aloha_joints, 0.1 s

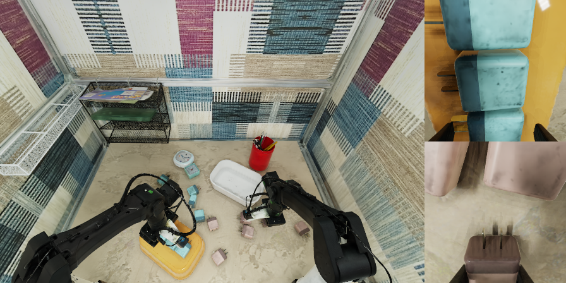R joints 9 95 58 -52 0 -86, 274 -266 28, -1 -1 -100, 100 7 -1, 41. L joints -37 89 67 -70 0 88, 208 150 98, -3 1 -100, -82 57 3, 74. Camera -44 -18 840, 69 -2 -73, -2 -100 1
[-0.639, 1.547, 1.170, -1.213, -0.003, 1.531, 0.81, 0.153, 1.666, 1.015, -0.912, 0.005, -1.499, 0.44]

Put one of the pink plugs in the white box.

[-0.662, 1.571, 1.346, -1.347, -0.009, 1.402, 0.81, 0.156, 1.582, 1.106, -1.093, 0.005, -1.466, 0.00]
